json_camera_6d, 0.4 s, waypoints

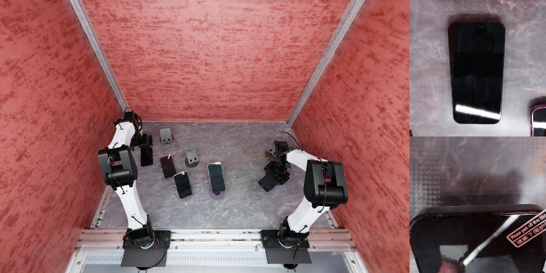R 379 231 917, -1 65 76, 60 61 -52, 71. L -356 62 941, -5 48 87, 97 -18 16, 94. Camera 877, 1 -64 -77
{"right": {"position": [0.379, 0.231, 0.917], "rotation": [0.800, -0.455, 0.392, 0.600, 0.612, -0.516], "gripper": 0.071}, "left": {"position": [-0.356, 0.062, 0.941], "rotation": [-0.229, -0.857, 0.461, 0.972, -0.176, 0.156], "gripper": 0.094}}

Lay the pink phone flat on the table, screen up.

{"right": {"position": [0.376, 0.240, 0.924], "rotation": [0.803, -0.441, 0.400, 0.595, 0.612, -0.520], "gripper": 0.058}, "left": {"position": [-0.356, 0.062, 0.940], "rotation": [-0.229, -0.858, 0.461, 0.972, -0.176, 0.156], "gripper": 0.095}}
